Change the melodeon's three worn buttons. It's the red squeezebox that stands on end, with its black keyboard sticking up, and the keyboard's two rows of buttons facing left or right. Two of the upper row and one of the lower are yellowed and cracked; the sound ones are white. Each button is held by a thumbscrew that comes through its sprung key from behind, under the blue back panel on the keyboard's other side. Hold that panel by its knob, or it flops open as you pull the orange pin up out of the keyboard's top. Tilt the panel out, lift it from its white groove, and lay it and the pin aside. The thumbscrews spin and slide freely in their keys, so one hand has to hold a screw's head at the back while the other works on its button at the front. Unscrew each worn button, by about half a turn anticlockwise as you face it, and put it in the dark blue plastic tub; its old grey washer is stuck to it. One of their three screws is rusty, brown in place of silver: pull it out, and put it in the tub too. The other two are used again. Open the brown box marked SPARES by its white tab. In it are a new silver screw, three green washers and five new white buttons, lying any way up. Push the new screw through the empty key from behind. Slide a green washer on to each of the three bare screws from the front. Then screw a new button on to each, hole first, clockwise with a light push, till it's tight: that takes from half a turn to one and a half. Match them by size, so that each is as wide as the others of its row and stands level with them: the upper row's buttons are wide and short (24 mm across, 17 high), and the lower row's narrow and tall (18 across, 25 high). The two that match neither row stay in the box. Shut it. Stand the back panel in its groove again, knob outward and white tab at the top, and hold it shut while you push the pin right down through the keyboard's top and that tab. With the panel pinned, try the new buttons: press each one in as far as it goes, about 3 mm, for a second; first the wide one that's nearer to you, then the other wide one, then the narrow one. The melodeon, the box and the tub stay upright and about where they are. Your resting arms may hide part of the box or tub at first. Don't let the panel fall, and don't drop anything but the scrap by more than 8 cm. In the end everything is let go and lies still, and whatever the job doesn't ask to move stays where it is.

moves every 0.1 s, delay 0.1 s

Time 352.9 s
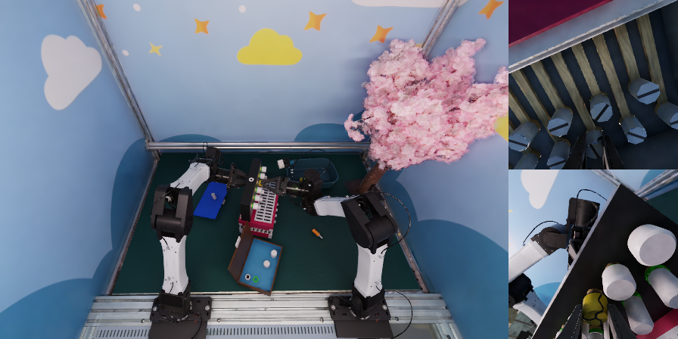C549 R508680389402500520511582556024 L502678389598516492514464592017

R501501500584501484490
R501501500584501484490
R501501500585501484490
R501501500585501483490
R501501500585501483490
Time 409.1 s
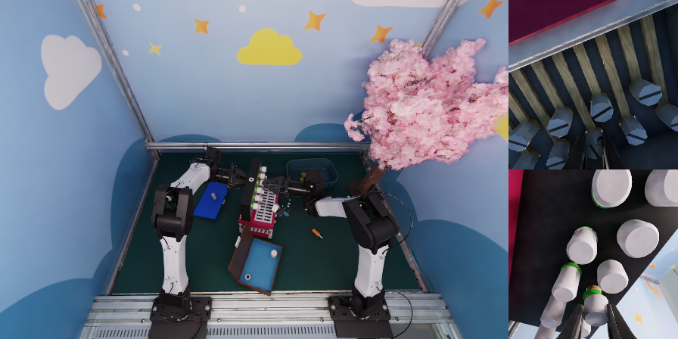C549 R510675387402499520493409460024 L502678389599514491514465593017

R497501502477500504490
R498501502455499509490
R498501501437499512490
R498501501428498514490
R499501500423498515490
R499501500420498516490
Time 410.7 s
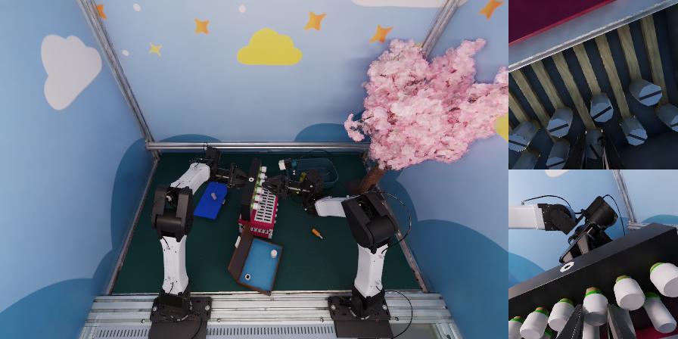C549 R510679390402498522516562577024 L502678389599514491514465593017

R498501498420497517490
R498500497420497517490
R498500497421497517490
R498499497421497517490
R499499497443498512490
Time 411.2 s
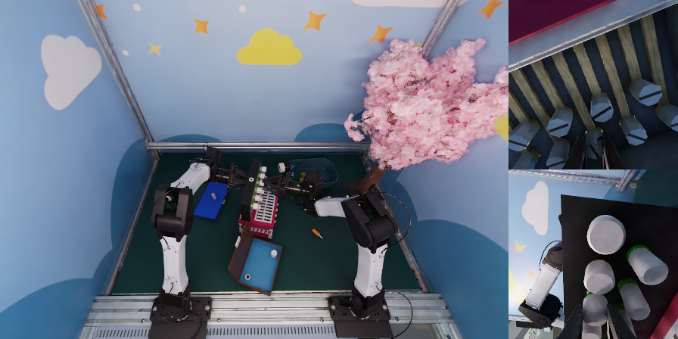C549 R509680388402499522499600500024 L502678389599514491514465593017

R499499498466498507490
R499499498484499504490
R498498498493499502490
R500500500500500500490
R500500500500500500490
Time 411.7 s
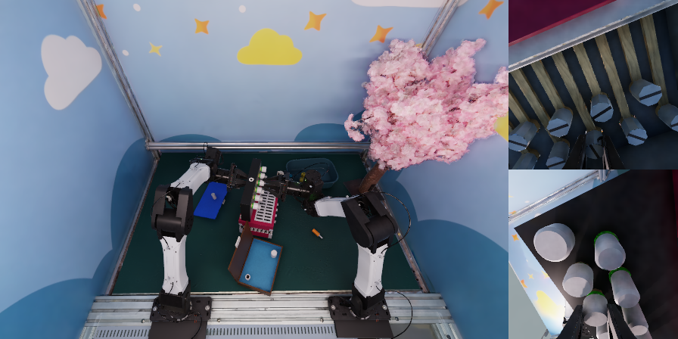C549 R509680387402499522490592461024 L502678389599514491514465593017

hold
hold
hold
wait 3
L500500500522503497490
L500500500544507494490
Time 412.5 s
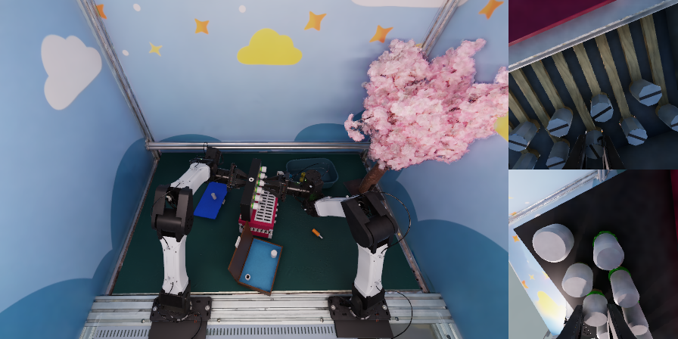C549 R509680387402499522490591461024 L502678389599514491514464592016

L500500500563509492504
L500500501573511491500
L501500501579511491490
L501500500581512491490
L502501500582512491504
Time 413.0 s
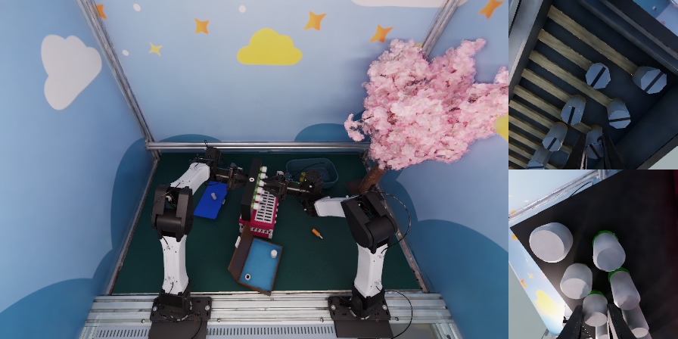C549 R509680387402499521491592462024 L502677389599513490515409537016

L501501500583512491500
L501501501584512491490
L501501501584512491490
L501501501584512491490
L502502501584511491490
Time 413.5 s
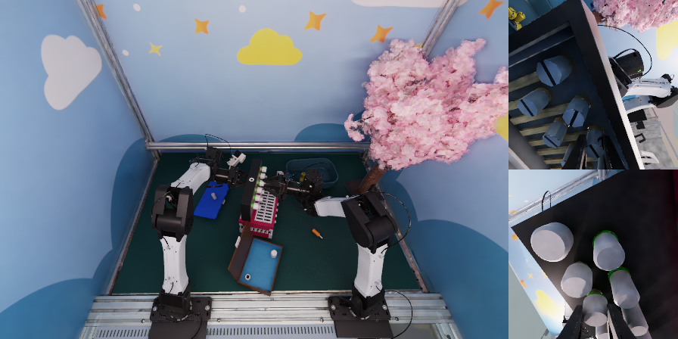C549 R509680387402499521491592462024 L502677389599512487505411455017

L500500500500500500490
L500500500500500500490
L500500500494499501490
hold
hold
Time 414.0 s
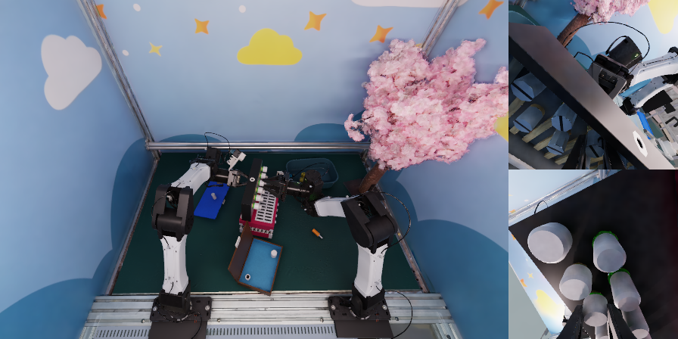C549 R509680387402499521491592462024 L502677389598511487499425434017

L500500500525503497490
L500500500546506494490
L500501500565508492490
L500501501575509491490
L501501501580509491490
L501501501582509491490
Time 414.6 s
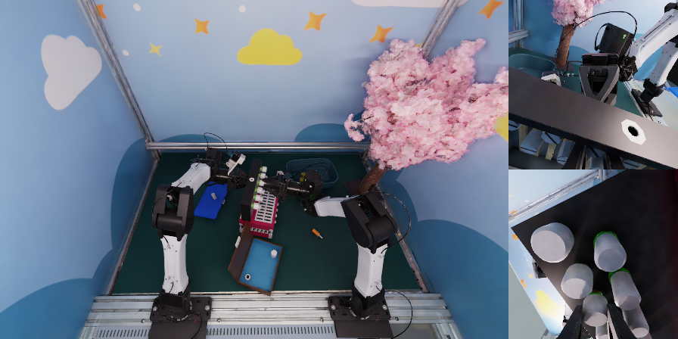C549 R509680387402499522490592462024 L502677389598512485488481403017

L501501501582509490490
L501502501583509490490
L501501500562507493490
L501501500540504496490
L501501500523502498490
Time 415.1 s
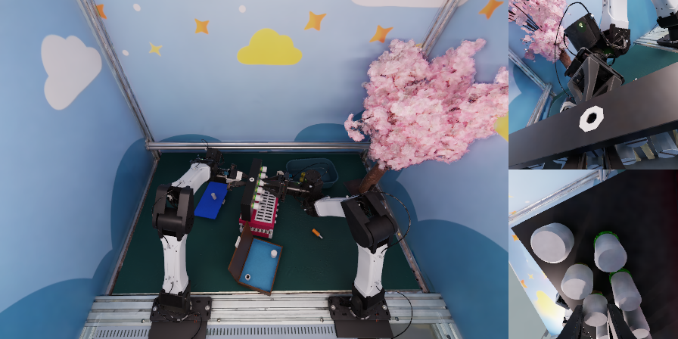C549 R509680387402499522490592462024 L502677389598513486481555419017

L502501500515501499490
L500500500500500500490
L500500500500500500490
L499500500
hold
